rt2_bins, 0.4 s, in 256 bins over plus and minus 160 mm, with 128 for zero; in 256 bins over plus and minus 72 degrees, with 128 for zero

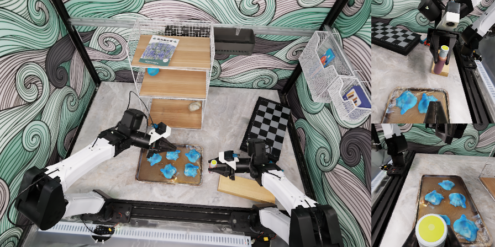R 177 -110 148, 3 97 -25, 100 -2 6, 27. L 207 44 216, -5 -94 -34, -99 2 11, 0. Camera -132 -21 894, 56 3 -83, 6 -100 1

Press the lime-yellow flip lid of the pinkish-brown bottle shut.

0 127 90 127 128 128 107 255 128 128 129 128 128 128 255
